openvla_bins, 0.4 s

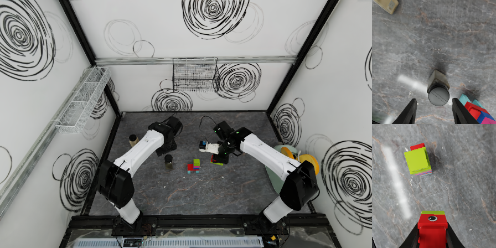R 148 178 826, -30 55 78, 25 -75 62, 31. L -112 137 843, -14 42 89, 89 -34 30, 49. Camera 894, 0 -65 -76

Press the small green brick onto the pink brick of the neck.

95 116 126 127 111 109 0 100 123 133 129 116 114 136
